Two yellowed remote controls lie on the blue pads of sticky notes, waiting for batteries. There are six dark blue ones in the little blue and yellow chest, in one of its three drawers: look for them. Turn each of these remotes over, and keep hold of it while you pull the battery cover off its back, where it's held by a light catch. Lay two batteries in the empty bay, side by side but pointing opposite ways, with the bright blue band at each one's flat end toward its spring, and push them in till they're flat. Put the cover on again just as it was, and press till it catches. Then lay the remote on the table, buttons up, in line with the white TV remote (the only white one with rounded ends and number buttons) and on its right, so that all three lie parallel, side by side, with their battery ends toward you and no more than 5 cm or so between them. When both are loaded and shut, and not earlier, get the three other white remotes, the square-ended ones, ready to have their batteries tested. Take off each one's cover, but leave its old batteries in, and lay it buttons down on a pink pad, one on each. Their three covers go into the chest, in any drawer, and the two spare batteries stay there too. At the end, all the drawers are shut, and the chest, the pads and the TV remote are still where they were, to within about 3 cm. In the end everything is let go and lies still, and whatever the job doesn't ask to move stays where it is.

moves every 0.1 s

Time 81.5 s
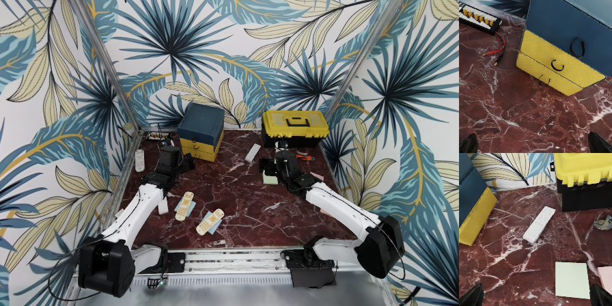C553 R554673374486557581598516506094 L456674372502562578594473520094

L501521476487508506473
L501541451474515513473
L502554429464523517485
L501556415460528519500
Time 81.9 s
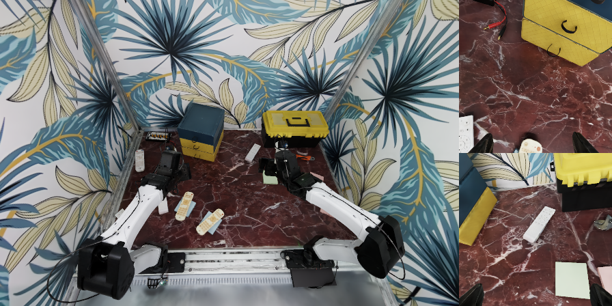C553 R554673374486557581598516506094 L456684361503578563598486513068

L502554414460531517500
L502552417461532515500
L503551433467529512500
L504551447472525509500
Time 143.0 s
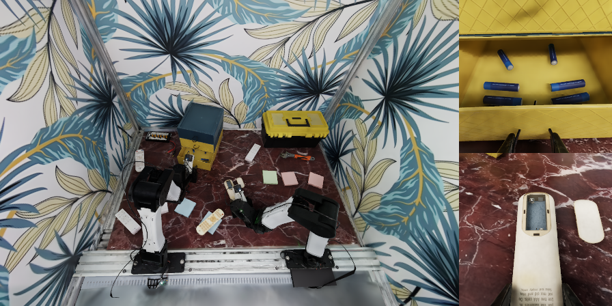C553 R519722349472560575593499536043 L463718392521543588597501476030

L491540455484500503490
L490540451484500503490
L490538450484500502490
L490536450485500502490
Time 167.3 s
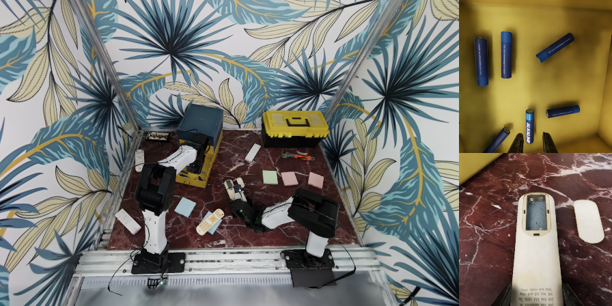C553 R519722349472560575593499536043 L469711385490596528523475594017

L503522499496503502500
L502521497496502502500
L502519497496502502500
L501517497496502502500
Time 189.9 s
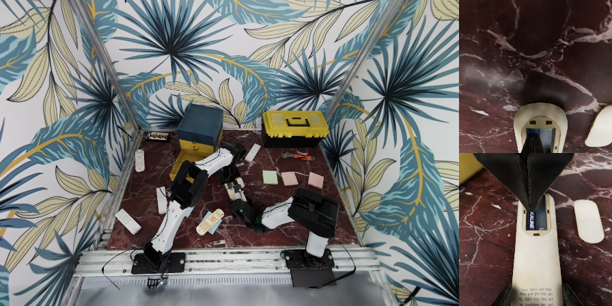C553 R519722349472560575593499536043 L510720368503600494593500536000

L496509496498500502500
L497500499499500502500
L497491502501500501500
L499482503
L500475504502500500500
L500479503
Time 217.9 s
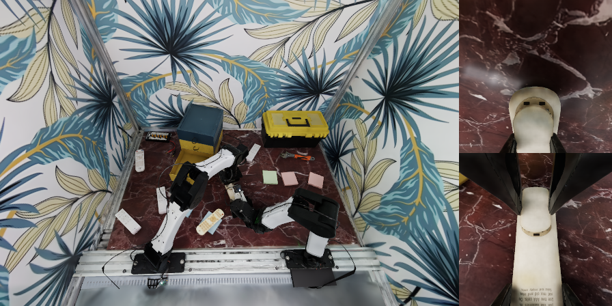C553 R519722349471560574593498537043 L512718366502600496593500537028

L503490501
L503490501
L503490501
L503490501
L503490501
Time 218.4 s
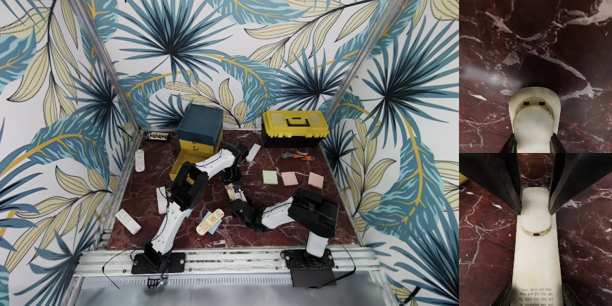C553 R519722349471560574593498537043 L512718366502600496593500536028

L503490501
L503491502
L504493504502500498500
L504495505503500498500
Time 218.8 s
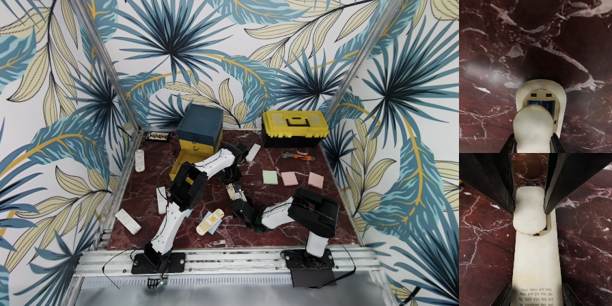C553 R519722349472560575593498536043 L512716365502600494593500536028

L504496505503500498500
L504497505503500498500
L504498505
L503500504
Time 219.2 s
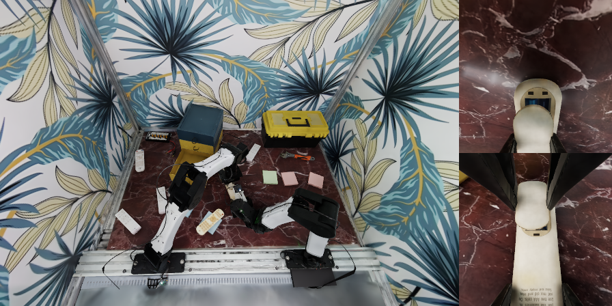C553 R519722349472560575593498536043 L512715366503600496593498536028

L502501503
L501501502
L501501501
L500501500
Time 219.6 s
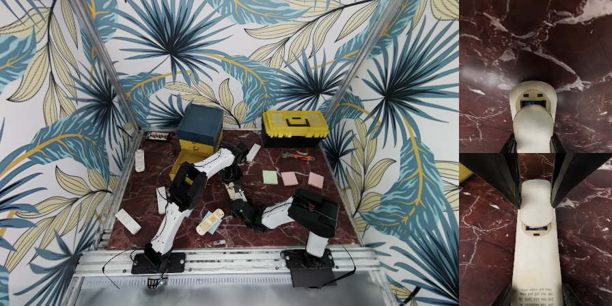C553 R519722349472560575593498536043 L513715366504600497593497536028

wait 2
L501503501503499501500
L503506503506499502500
L502509501505499502500
L501511498503500502500
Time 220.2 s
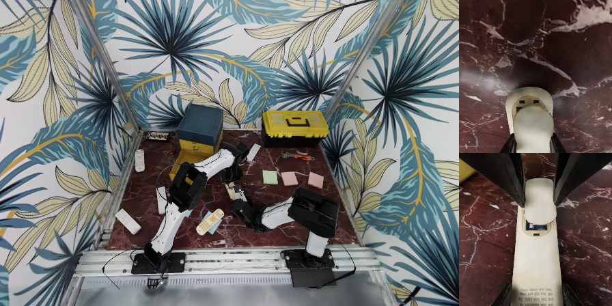C553 R519722349472560575593498536043 L513716368504600501593496536028

L499514496500500502500
L497515495
L498513496
L499511497
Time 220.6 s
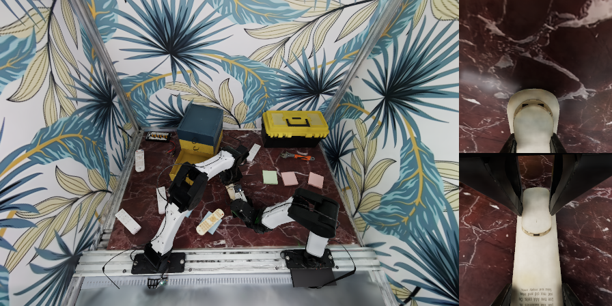C553 R519722350472560575593498536043 L513718367504600501593497536028

L500508498
L500509498
L500509498
L499508498
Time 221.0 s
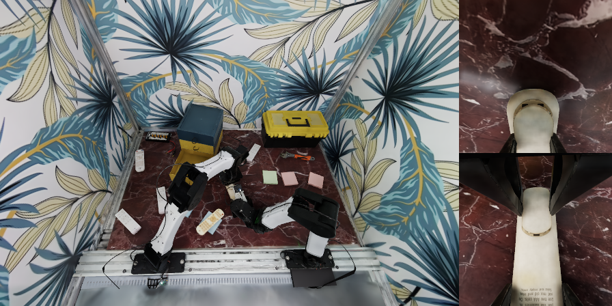C553 R519722350472560575593498536043 L513718367504600501593496536028

L499508497
L499508497
L499508497
L499507498
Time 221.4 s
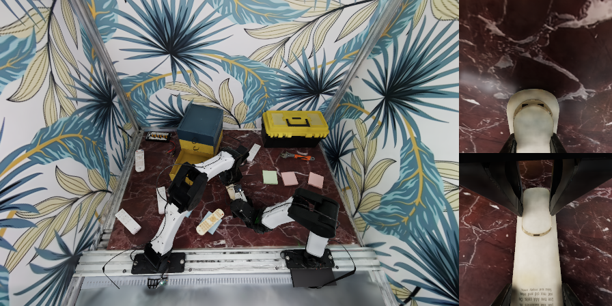C553 R519722350472560575593498536043 L513718367503600502593496536028

L499507498
L499507498
L499507498
L499507498
L499507498
L499506498
L499506498
L499506498
L499506498
L499506498
L499506498
L499506498
L499506498
L499506498498500501514
L499506498498500501509
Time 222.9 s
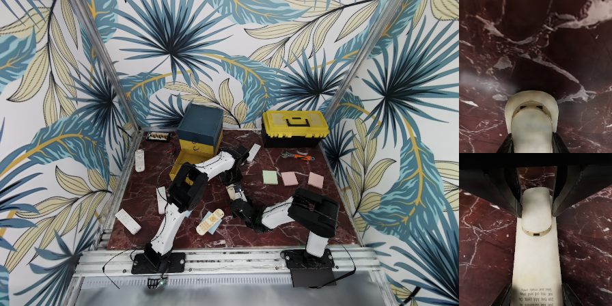C553 R519722350472560575593499536043 L513720367503600501593497536035

L499504498
L500498499
L501498500
L501498500
L500482501
L499466501
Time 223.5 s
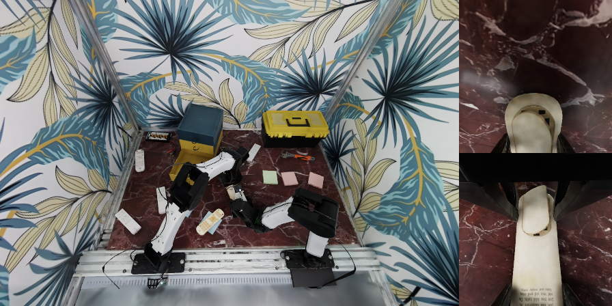C553 R519722350472560574593499536043 L512720366502600500593498536038

L501463505501500499500
L503462508503500497500
L502471506502500497495
L499478502501500498495
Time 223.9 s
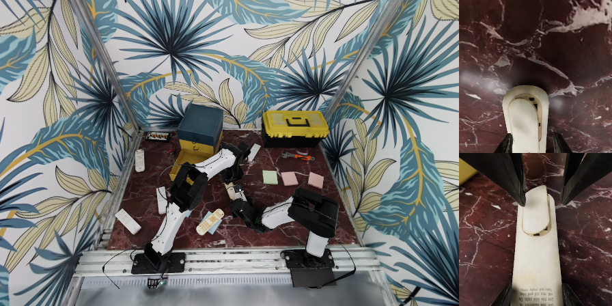C553 R519722350472560574593499536043 L514715368503600501593497536034

L498480502501500499490
L499481503502500498490
L500481503502500498490
L500481504502500498490
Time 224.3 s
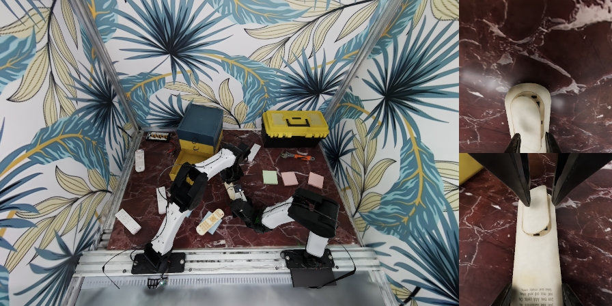C553 R519722350472560574593499536043 L513714368502600501593498536020

L500481503502500498492
L500485502
L500489500
L500490501
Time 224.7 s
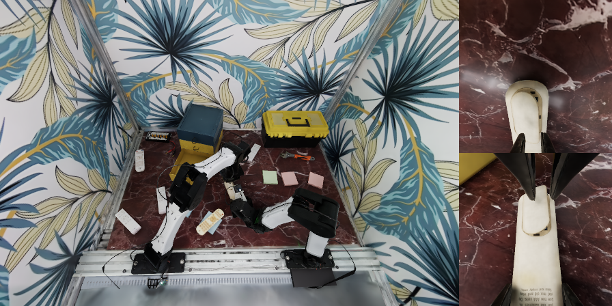C553 R519722350472560574593499536043 L514713368502600501593497536014

L500490502
L501506503
L502523504
L498539499498500501500
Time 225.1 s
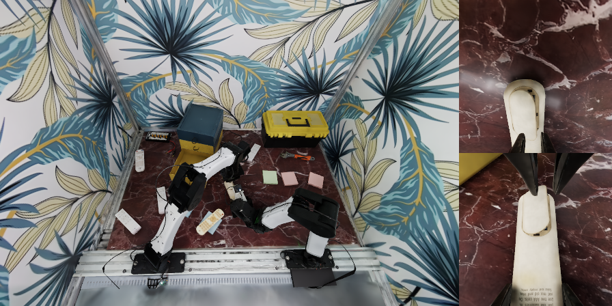C553 R519722350472560574593499536043 L514713368504600502593495536014

L493547493495500504500
L489553490493500507500
L486560486491500509500
L481567481488500511500
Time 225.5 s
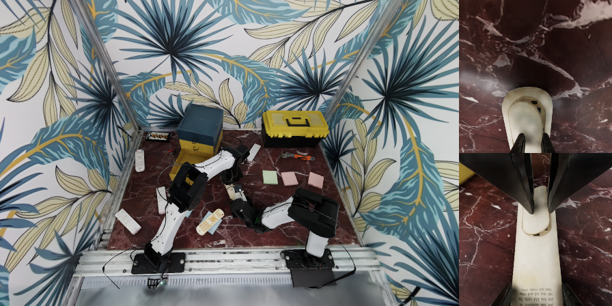C553 R519722350472560574593499536043 L513717367504600501593496536014

L476577476485500514500
L476575475485500514500
L476574475485500514500
L483550483489500510500
L489526491493500506500
L492511494495500505500
L495496497497500503500
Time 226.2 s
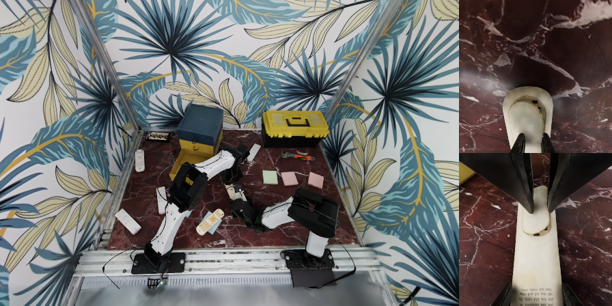C553 R519722350472560574593499536043 L513717367504600501593496536014

L497487499498500502500
L499479501500500501500
L499485501
L497493499
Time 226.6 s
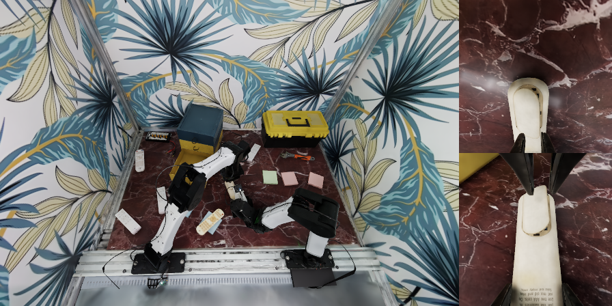C553 R519722350473560575593498536043 L514711368504600502593496536014

L497499498
L497502499
L498502500
L499502501
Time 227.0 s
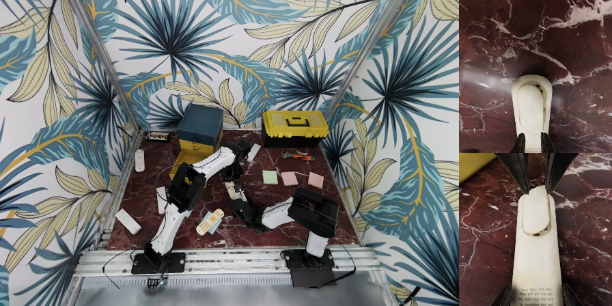C553 R519722350473560575593498536043 L513711367503600501593497536014

L499502501
L499502501
L499502501
L500502501
L499502501
L499502501
L499502501
L499502501
L500515501
L500527502
L498533501499500501500
L496535500
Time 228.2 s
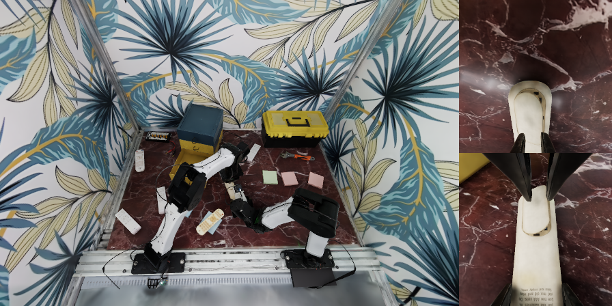C553 R519722350472560575593498536043 L513714368504600502593496536014

L493543495496500504500
L489552489493500507500
L484563481489501510500
L478572474486501512500
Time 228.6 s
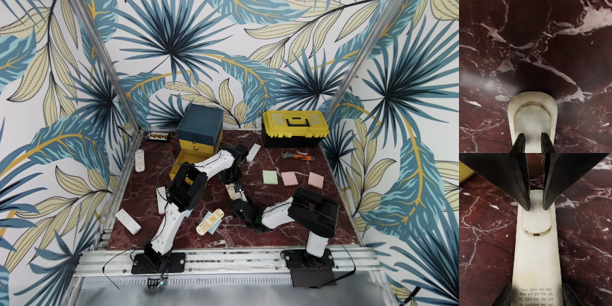C553 R519722350472560575593498536043 L513718368504600502593496536014

L472586466483501515500
L466597459479500518500
L469590463481500517500
L471581466482500516500
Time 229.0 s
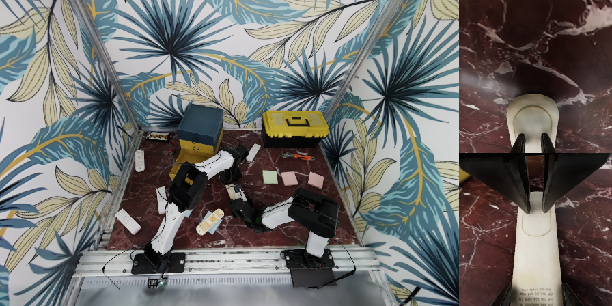C553 R519722350472560575593498536043 L513719368504600502593496536014

L478557473486500512500
L485534481490500509500
L490516487493500506500
L494496492496500504500
L497483495497500503500
L500470500499500501500
L502476501
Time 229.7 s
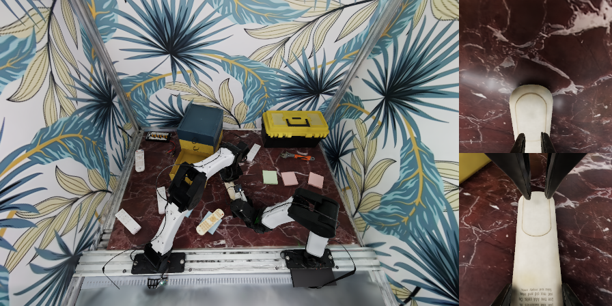C553 R519722350472560575593499536043 L513712369504600502593496536014

L499489497
L496499493497500502500
L497501494
L498501495
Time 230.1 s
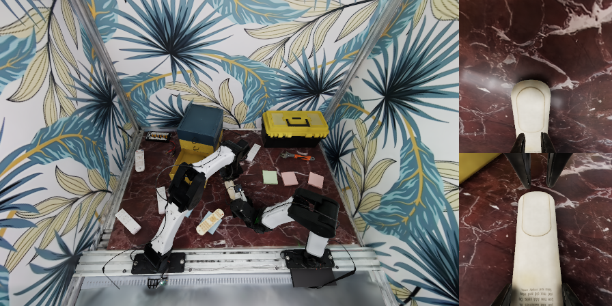C553 R519722350472560575593499536043 L513711368503600501593497536014

L499501496
L499501497
L500501497
L500501498
L500501498
L500501498
L500501498
hold
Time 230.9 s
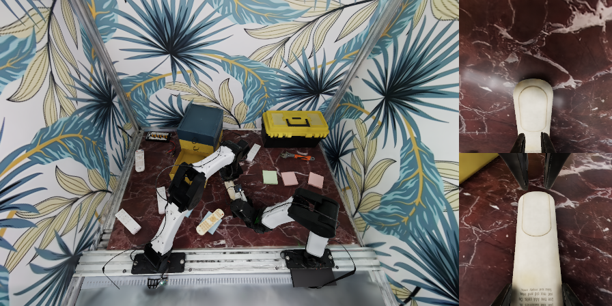C553 R519722350472560575593499536043 L512711368503600500593498536014

hold
hold
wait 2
L501489504498508497500
L500479507496515493500
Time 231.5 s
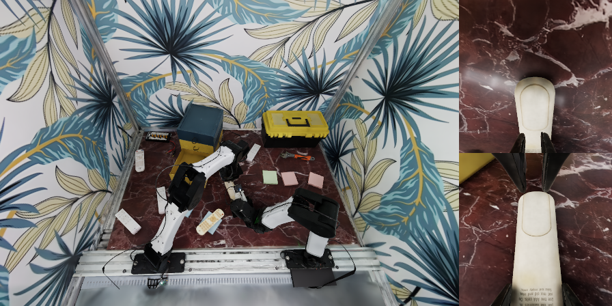C553 R519722350472560575593499536043 L512710368503600499594497533014

L504468512500524487540
L506465515505530482540
L508465512508535479534
L513458513511537475513
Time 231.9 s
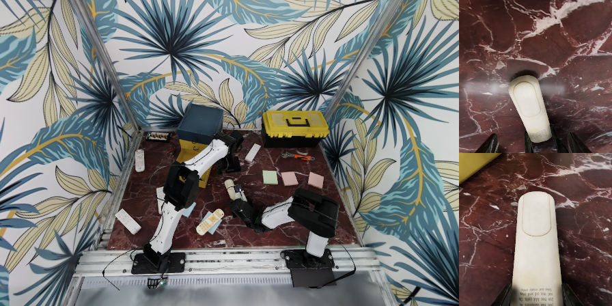C553 R519722350472560575593499536043 L512700372518598499598482509063

R502497498499500498490 L511447519522545470507
R503494497498500495490 L507441523531552466500
R498478495496500500490 L499440523541556466500
R493463494494500506490 L497438524549557467500
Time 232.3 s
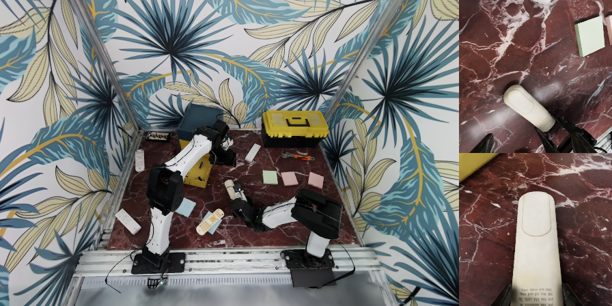C553 R519719349473562573593498537043 L509686376546588507583460461066

R486454500491502520490 L498450519548549473500
R482453507489505531490 L502459516545542478500
R481459511486506537490 L503467513541535482500
R482462514485507539490 L502470512539531484500
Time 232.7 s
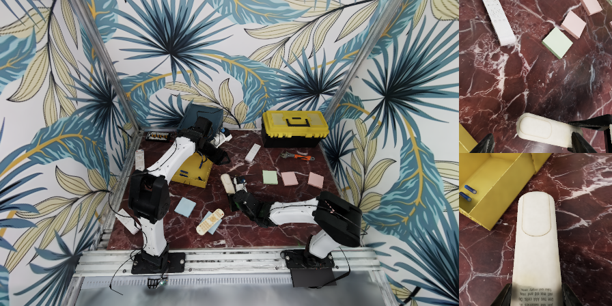C553 R514706350458560568591526533043 L505677378565574516554469422066

R477450517481506550490 L492466512548533484500
R469434521478504561490 L483461511559536483500
R466426524473500566490 L476459509569537484500
R464424523470496567490 L475458509576537486500
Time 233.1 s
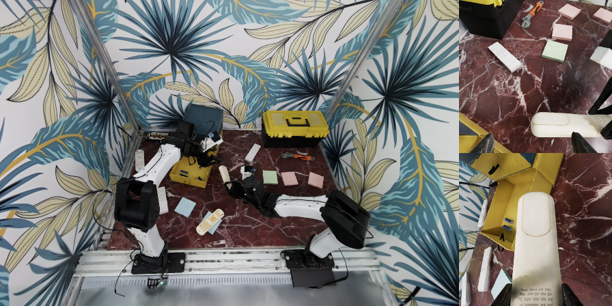C553 R508694357436549559568572514043 L495672379578557525527505404066

R466426518468488563490 L476462507581536490500
R468429513468482559490 L476466505583533493500
R474438513468477551490 L474472504584529497500
R479444513470474544490 L473476503584526500500
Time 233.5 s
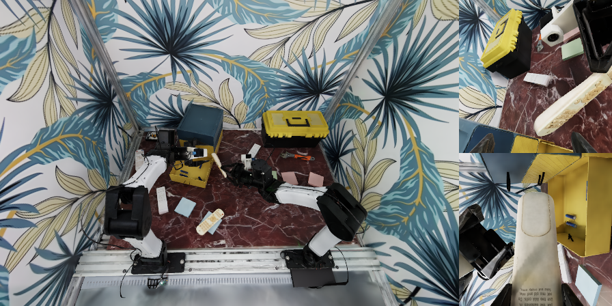C553 R501678365412524541521597488043 L484669379588533534504566425066

R490453517476476536490 L482481507575520502500
R499459521482480530490 L491487511565516504500
R507473521490488520490 L510494509540512502500
R510483521495496512490 L523504506516508500500
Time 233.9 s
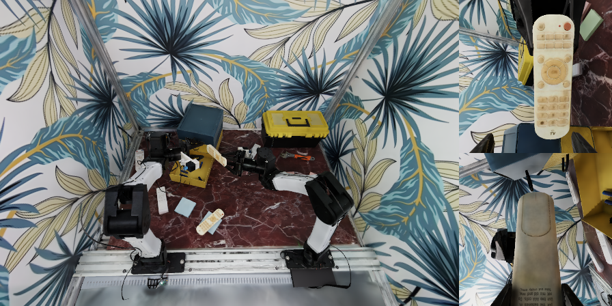C553 R501671374404507527498595469043 L481667382591519537493595468066

R507487512499498507490 L520507504504505498500
R504488507501499505490 L515507502500504498500
R500490504502498504490 L504505505
R501492504503499503490 L500505506
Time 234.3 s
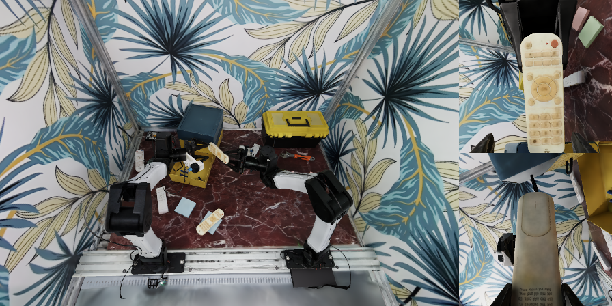C553 R503669375404504526495594467043 L486668381593518533492595470066

R501492505503499503490 L500505506
R501493505503500503490 L500505506
R500494504502500502490 L500504505
R500496502 L500500503
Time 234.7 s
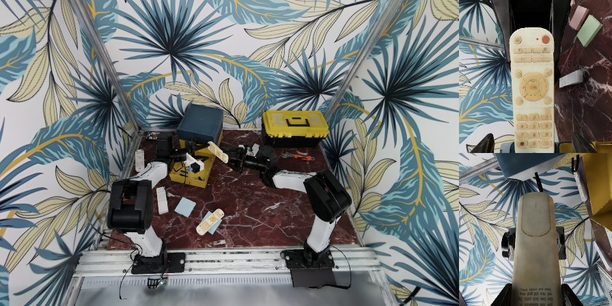C553 R502668375403502525493595468043 L486670382593518533493595469066

R501497502 L500497501
R501499501 L500496500
L500497500
L500498500
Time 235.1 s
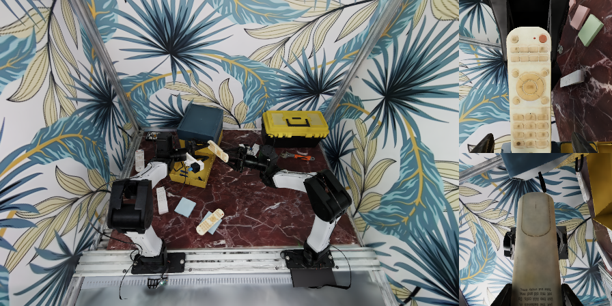C553 R502667376403501525493595469043 L486669382593517533493595469066

L500498500
L500498500
hold
hold
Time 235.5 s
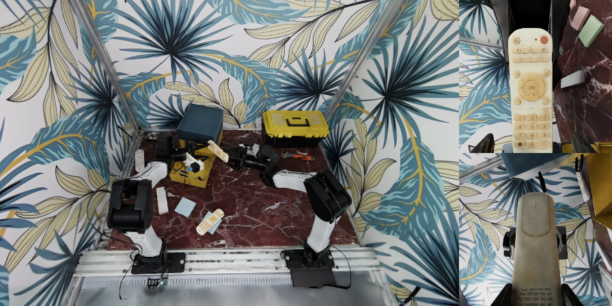C553 R502667376403501525493595469043 L486669382593517533493595470066

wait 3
L507499506500497500500
L514497512501494499500
L521500513501495500500
L525504512500496500500
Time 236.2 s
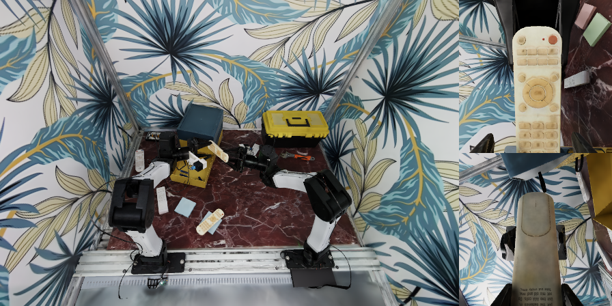C553 R502667376403501525493595469043 L490668384593516534495595470066

L521506509499498501500
L516506507499498501500
L509503505
L505502504
